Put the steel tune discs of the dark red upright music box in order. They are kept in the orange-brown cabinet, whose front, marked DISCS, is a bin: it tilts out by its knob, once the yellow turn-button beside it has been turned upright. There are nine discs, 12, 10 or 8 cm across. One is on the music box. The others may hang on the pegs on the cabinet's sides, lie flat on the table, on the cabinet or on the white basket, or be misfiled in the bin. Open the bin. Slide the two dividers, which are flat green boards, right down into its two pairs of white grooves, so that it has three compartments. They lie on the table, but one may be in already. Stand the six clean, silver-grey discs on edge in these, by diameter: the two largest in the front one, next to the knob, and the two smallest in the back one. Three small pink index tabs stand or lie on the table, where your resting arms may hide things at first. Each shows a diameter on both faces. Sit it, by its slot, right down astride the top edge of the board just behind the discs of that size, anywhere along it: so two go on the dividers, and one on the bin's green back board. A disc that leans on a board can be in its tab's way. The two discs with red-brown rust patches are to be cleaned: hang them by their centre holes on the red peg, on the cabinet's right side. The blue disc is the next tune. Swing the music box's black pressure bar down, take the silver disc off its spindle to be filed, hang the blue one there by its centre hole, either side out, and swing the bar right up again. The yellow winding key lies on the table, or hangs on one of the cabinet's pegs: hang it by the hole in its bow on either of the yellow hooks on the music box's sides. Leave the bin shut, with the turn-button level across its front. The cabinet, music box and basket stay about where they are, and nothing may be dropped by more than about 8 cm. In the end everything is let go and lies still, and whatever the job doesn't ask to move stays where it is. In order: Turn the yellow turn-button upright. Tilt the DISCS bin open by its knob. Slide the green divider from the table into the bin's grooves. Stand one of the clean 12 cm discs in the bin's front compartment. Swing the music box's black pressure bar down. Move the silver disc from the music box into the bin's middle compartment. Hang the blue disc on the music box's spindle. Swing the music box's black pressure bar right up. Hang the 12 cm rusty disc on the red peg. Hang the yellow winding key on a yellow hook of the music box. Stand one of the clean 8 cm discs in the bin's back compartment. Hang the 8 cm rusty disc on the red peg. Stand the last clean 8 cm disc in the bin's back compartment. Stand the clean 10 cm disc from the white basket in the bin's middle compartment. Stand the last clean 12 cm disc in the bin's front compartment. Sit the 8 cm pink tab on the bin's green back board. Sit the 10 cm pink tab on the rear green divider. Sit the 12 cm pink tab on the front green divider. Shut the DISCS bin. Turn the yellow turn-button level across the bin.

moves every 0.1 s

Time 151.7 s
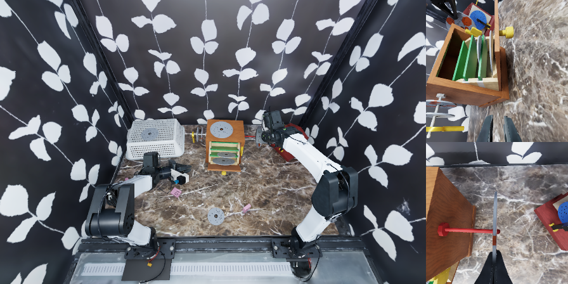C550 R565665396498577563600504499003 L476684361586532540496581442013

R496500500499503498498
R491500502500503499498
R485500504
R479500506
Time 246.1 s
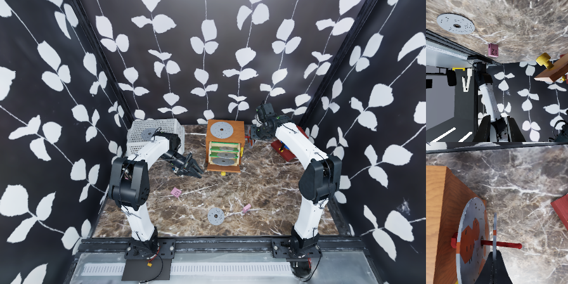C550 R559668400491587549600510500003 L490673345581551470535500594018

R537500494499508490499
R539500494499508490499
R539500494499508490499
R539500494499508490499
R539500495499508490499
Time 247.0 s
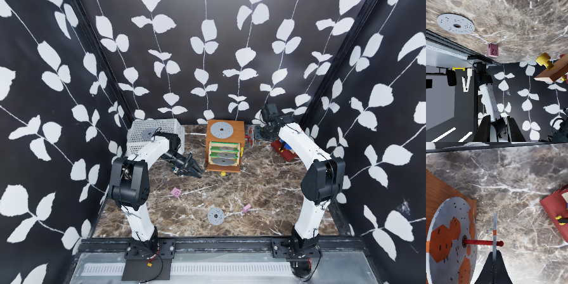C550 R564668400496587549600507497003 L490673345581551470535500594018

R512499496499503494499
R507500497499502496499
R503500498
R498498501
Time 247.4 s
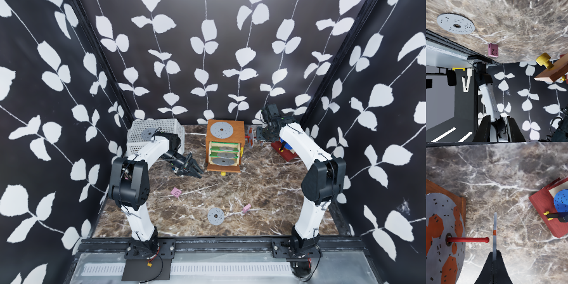C550 R568669398503588547600500493003 L490673345581551470535500594018

R495497502
R495497503
R495497503
R495497503
R496497503
R496497503
R497497503
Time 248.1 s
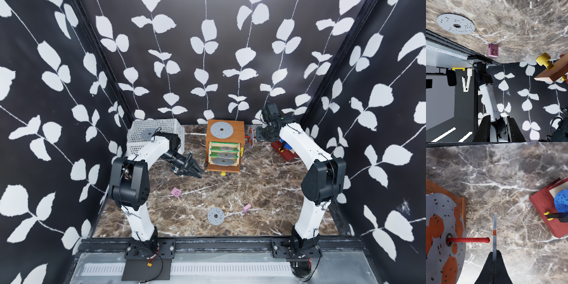C550 R568669398503588548600500493003 L490673345581551470535500594018

R498497502
R499498502
R499498501
R499498501
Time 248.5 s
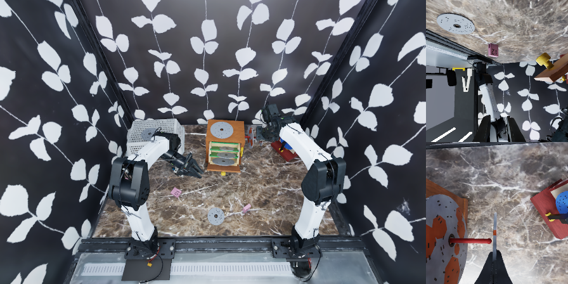C550 R568669399502588548600501494003 L490673345581551470535500594019

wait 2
R503498501
R506498501500501500499
R502499500
R497499500
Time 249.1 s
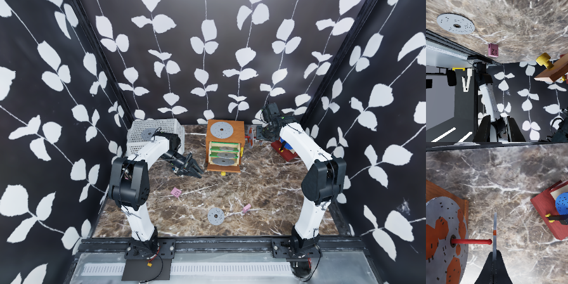C550 R568668399501587549600502494003 L490673345581551470535500594019

R496500499
R495501499
R496504498
R495505498
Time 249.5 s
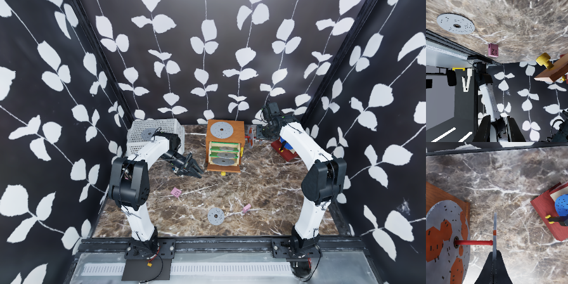C550 R567666400501586550600503493003 L490673345581551470535500594019

R494506498
R493506498
R492507498
R490508499
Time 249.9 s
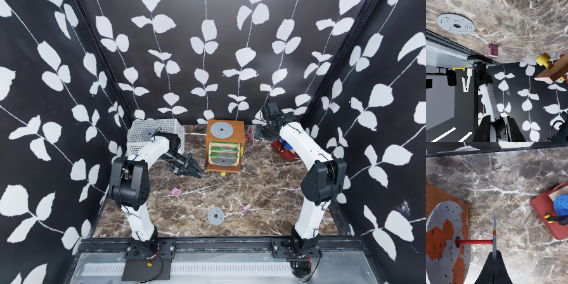C550 R567666399502586551600502492003 L490673345581551470535500594019

R489509499
R487509500
R488510500497498500499
R488511500497498500499
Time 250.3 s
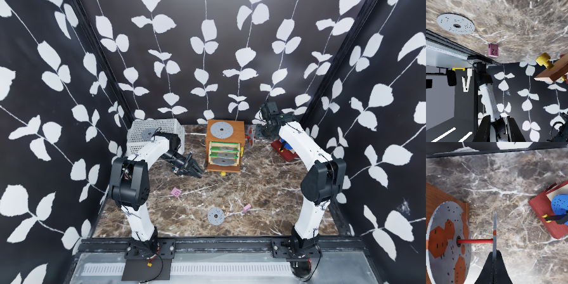C550 R567665399504586551600501491003 L490673345581551470535500594019

R488512500497498501499
R488512500497498501499
R488512500497498501499
R488512500497498501499
R488512500497498501499
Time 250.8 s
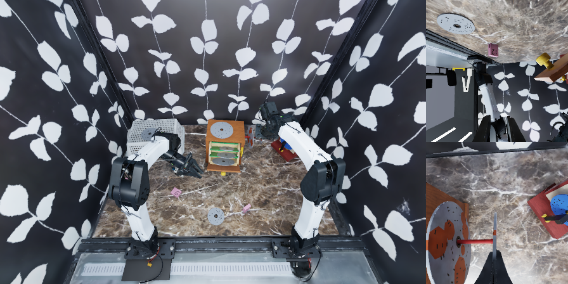C550 R567665399505586551600499491003 L490673345581551470535500594019

R489511500497498502499
R489510499498497502499
R490507499498497503499
R490505499499497503499
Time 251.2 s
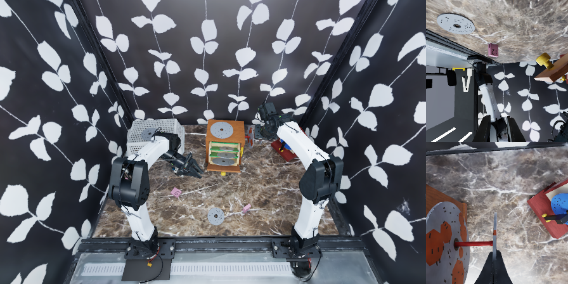C550 R567666400507586550600498490003 L490673345581551470535500594019

R490505499499497503499
R490504499499497503499
R491505499499497503499
R491504499499497503499
R491504499499497503499
R491504499499497503499
R491505499499497503499
R491504499499497503499
R491504499499497503499
R491504499499497503499
R505502500500499501499
R519500500500501500499
R518500500
R518497501
R522493501502504495499
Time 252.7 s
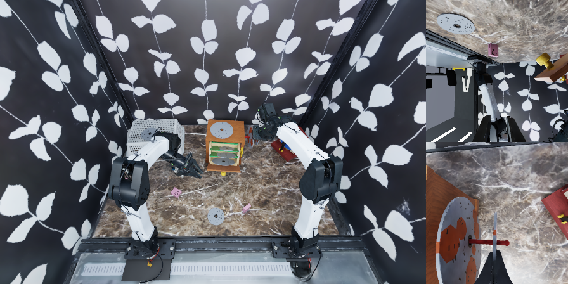C550 R562668399496587549600507496003 L490673345581551470535500594019

R523493501502505492499
R529495497501505492499
R536497494501506492499
R537498494500507491499
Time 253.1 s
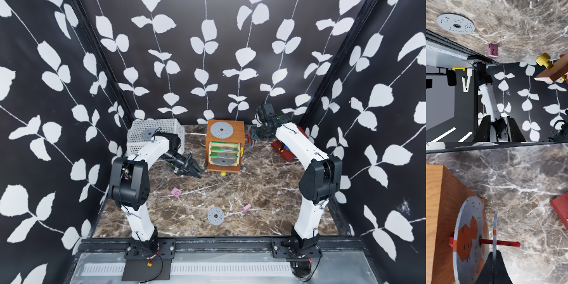C550 R559668400492586550599510499003 L490673345581551470535500594019

R535497493500507490499
R534497492499507490499
R536497493499507490499
R537497493498507490499
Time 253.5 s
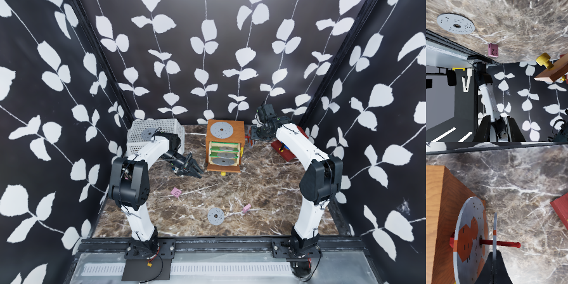C550 R559668400491586550599510499003 L490673345581551470535500594019

R537497492498507490499
R537497492498507490499
R537496492498507490499
R533497492498507490499
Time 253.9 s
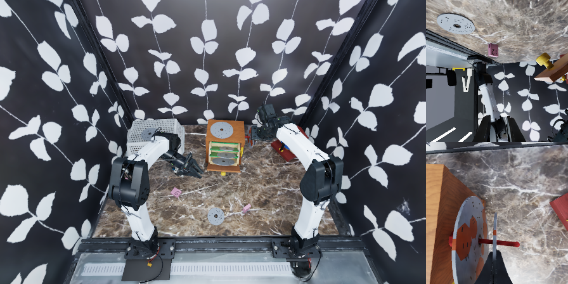C550 R560668399492586550600510499003 L490673345581551470535500594019

R531497492498507490499
R525498494499506491499
R517497495500504493499
R510497497500503495499
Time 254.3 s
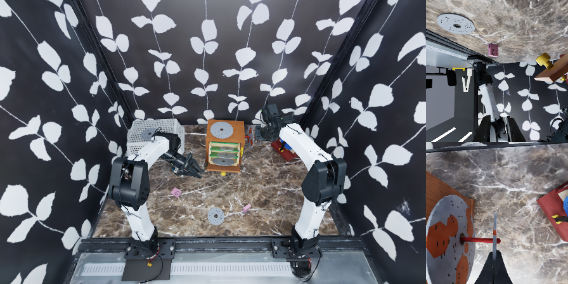C550 R565668399497587550600505496003 L490673345581551470535500594019

R507498498500502496499
R507498498500503496499
R507498498500503497499
R507498498500502497499
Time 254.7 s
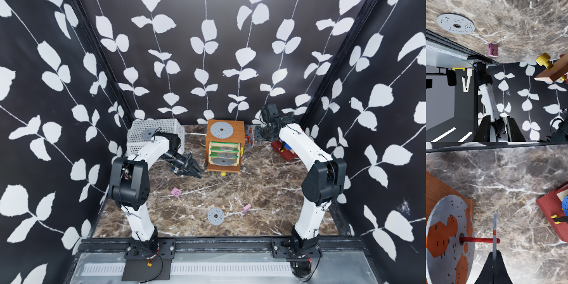C550 R565668399498587550600504496003 L490673345581551470535500594019

R506499498499502498499
R506498498499502498499
R506498498500502498499
R506498498500502498499
R506499498499502498499
R506499498499502498499
R506498498500502498499
R506499498
R506499498
R506498498
R508500500500502498499
R510502501500503498499
R511504502500503498499
R511507502499503498499
R511507502499503498499
R509506502
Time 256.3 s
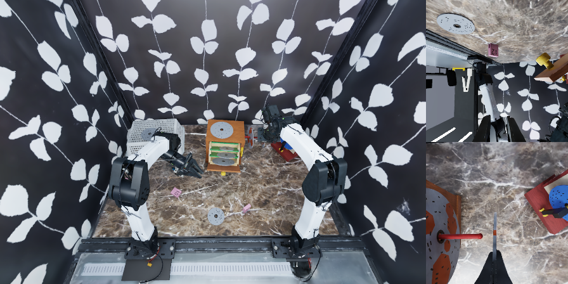C550 R572670396508589545599496491003 L490673345581551470535500594019

R493501509503498504499
R483497516507496507499
R480495518508495509499
R479495519508495509499
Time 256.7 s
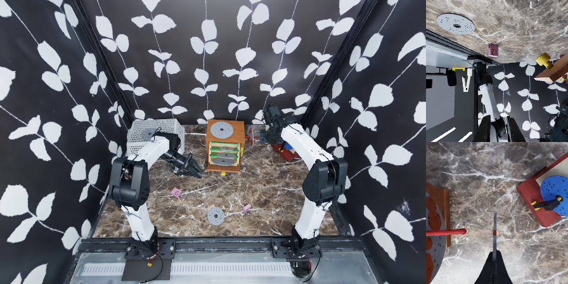C550 R574671394511590542599493489003 L490673345581551470535500594019

R479494519509495509499
R482494518508496508499
R485495516507496507499
R488496512505497505499
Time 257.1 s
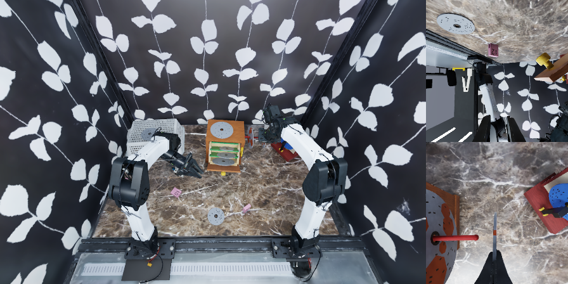C550 R571670397504588546600500491003 L490673345581551470535500594019

R492497509504498503499
R496499506
R498500503
hold
